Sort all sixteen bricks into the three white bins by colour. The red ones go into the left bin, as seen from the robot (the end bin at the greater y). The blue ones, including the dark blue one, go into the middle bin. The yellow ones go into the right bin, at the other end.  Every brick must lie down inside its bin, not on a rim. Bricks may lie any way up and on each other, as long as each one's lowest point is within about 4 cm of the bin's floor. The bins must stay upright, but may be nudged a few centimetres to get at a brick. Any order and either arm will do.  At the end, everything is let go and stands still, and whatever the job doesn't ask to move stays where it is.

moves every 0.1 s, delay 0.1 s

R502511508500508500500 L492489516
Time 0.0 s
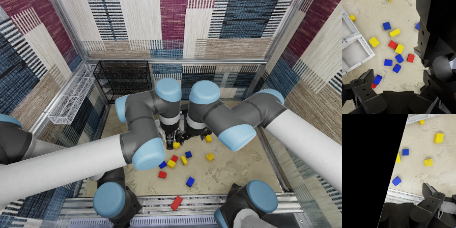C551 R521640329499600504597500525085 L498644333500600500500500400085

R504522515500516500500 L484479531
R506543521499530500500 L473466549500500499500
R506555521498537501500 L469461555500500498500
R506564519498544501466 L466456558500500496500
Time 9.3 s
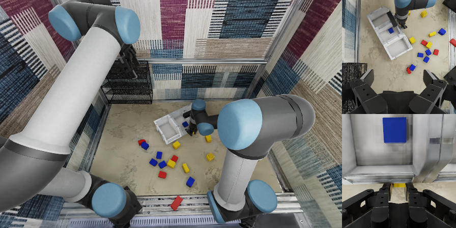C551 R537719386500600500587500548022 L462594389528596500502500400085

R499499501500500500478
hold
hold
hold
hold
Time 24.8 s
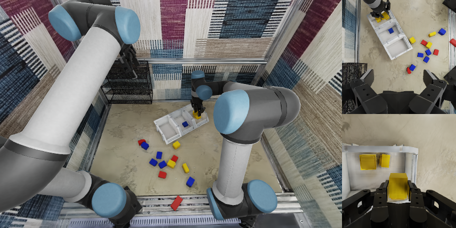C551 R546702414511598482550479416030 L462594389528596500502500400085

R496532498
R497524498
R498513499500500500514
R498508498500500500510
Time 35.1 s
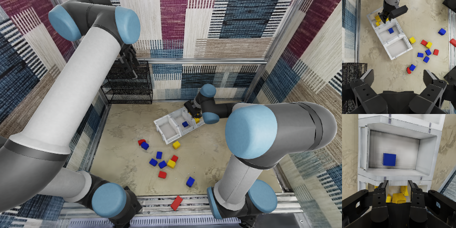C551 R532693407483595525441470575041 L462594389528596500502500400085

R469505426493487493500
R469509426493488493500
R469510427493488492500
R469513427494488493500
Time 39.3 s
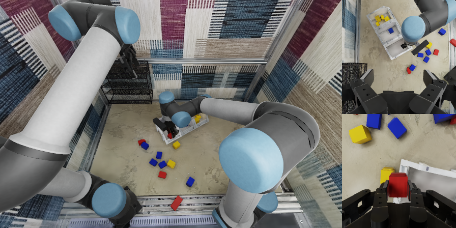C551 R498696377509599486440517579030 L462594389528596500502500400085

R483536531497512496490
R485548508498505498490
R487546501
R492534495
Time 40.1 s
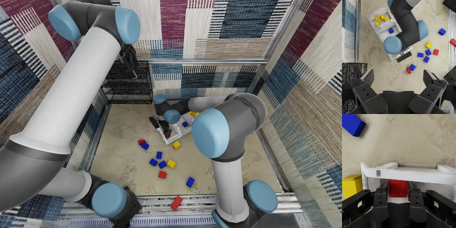C551 R492715383511598482449521584033 L462594389528596500502500400085

R499503499
R500502499
R500502499
R500502499
hold
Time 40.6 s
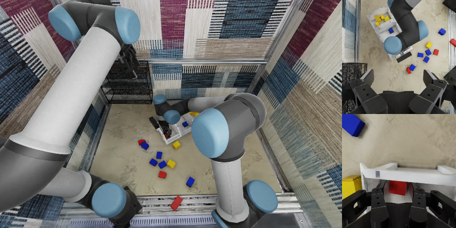C551 R492715383511598482449521584040 L462594389528596500502500400085

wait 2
R502481501
R504462502
R506444494501506500500
R508441486503512500500
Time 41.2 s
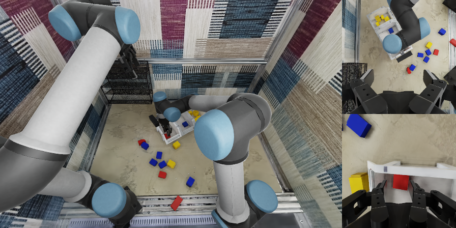C551 R493706382511598482450521584040 L462594389528596500502500400085

R509457459506527501511
R510476439509538501511
R510499422510546501510
R509506423510545500500
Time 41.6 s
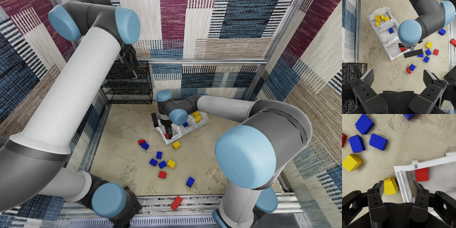C551 R496695363504599488489513599051 L462594389528596500502500400085

R507516425509543500500
R506520427509542500500
R505521443508533500500
R504520458506524500500
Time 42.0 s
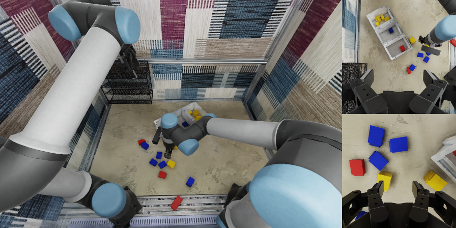C551 R498703337501600497540502592051 L462594389528596500502500400085

R502511481503511500500
R501504492501505501500
hold
hold
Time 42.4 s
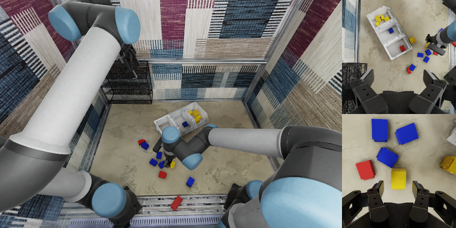C551 R499706332500600499548500588051 L462594389528596500502500400085

hold
hold
R500510501
R500521500500501500500
R500528500
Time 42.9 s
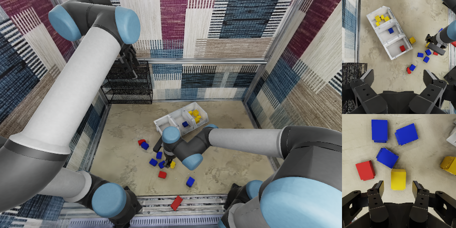C551 R499707332500600500548500588051 L462594389528596500502500400085

R500526500
R500518500
R501512500
R501503500500500500460
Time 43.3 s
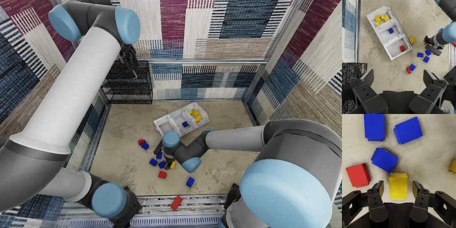C551 R499715333500600500549500587051 L462594389528596500502500400085

R501499499500500500460
R500497499500500500460
R500499499500500499468
R500500500500500499470
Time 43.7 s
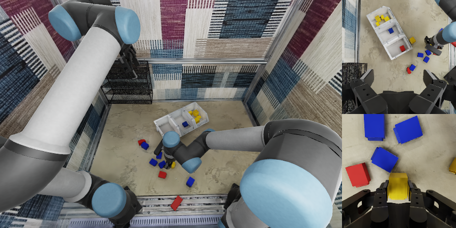C551 R499715332500600500549500587030 L462594389528596500502500400085

R500500500500500500470
R500500501500500500470
hold
hold
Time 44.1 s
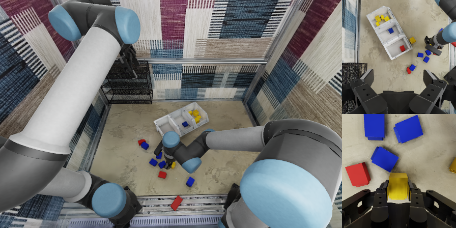C551 R499715332500600500549500587030 L462594389528596500502500400085

hold
hold
R506489513500496500490
R512479527500491500490
R521469548500484501490
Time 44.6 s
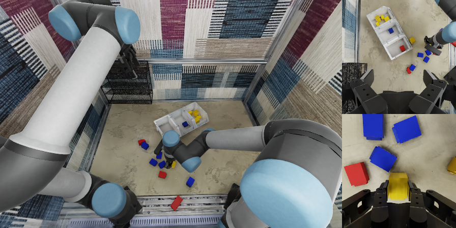C551 R500713335501600500547500588030 L462594389528596500502500400085

R526468559500481501490
R530468567500478500490
R531469568501478500490
R531472568501478500490
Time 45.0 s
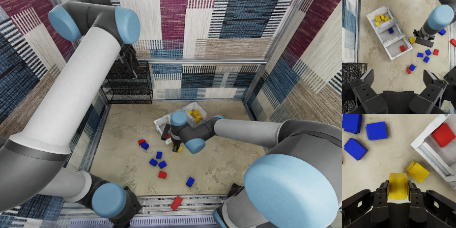C551 R511701358500600500521500598030 L462594389528596500502500400085

R531473569500478500490
R531475569500478500490
R531476570500477500490
R532479570500477500490
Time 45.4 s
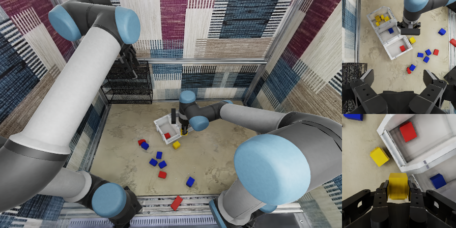C551 R522692382500600500493500600030 L462594389528596500502500400085

R532481571500477500490
R532486571500477500490
R532489571500477500490
R528500564500478500490
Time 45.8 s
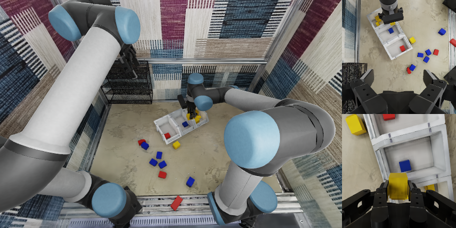C551 R533686408500600500465500594030 L462594389528596500502500400085

R525509557500481500490
R513531534500488500490
R505545517499494500490
R497552501
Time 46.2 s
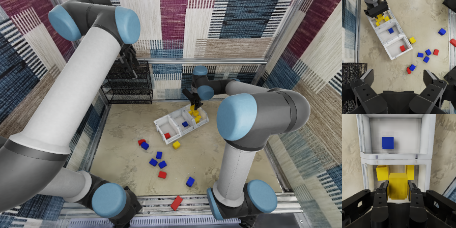C551 R539694422500600500449500586030 L462594389528596500502500400085

R497548499
R497536497
R498527497
R498514498500500500514
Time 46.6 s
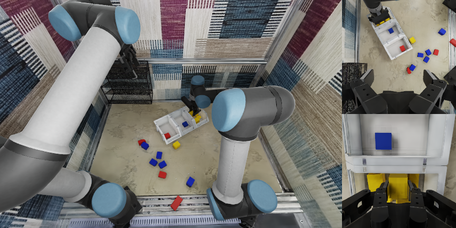C551 R538707422500600500449500586030 L462594389528596500502500400085

R499510498500500500511
R499504499500500500511
R500503498
R500502498
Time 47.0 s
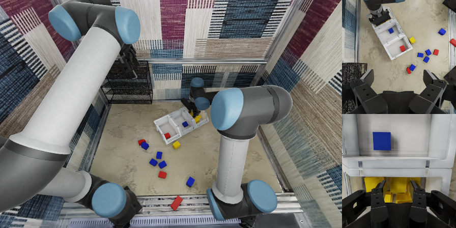C551 R538709422500600500449500586041 L462594389528596500502500400085

R500502499
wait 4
R500483499
R500466499
R495455492500506500500
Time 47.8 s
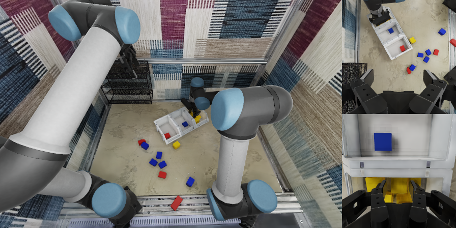C551 R538705421500600500449500586041 L462594389528596500502500400085

R491458485500512500500
R479473461500529500500
R470486444501540500500
R463501430501550500521
